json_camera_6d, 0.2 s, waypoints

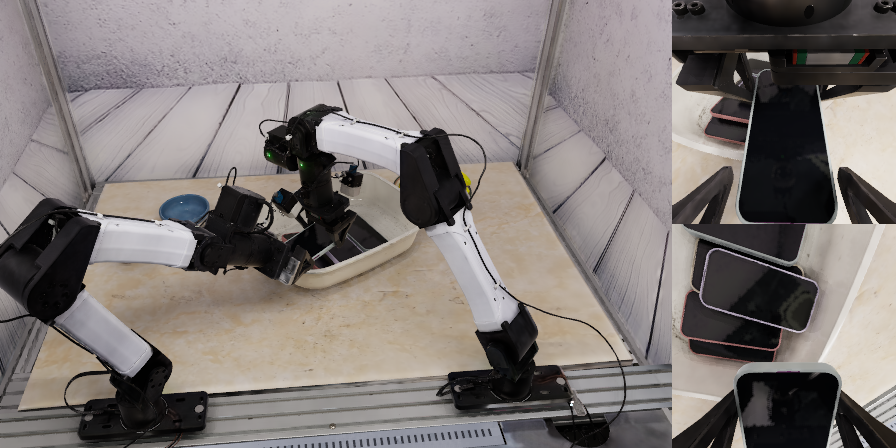R -24 17 1180, 10 75 66, 75 38 -54, 75. L -86 56 1123, 54 10 84, 76 38 -53, 87. Camera 865, -1 -80 -60
{"right": {"position": [-0.024, 0.017, 1.180], "rotation": [0.656, -0.545, 0.523, 0.749, 0.380, -0.543], "gripper": 0.075}, "left": {"position": [-0.086, 0.056, 1.123], "rotation": [0.367, -0.921, -0.130, 0.757, 0.377, -0.534], "gripper": 0.087}}

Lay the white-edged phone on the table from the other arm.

{"right": {"position": [-0.024, 0.017, 1.180], "rotation": [0.656, -0.545, 0.523, 0.749, 0.380, -0.543], "gripper": 0.034}, "left": {"position": [-0.086, 0.059, 1.125], "rotation": [0.381, -0.916, -0.128, 0.748, 0.387, -0.539], "gripper": 0.087}}
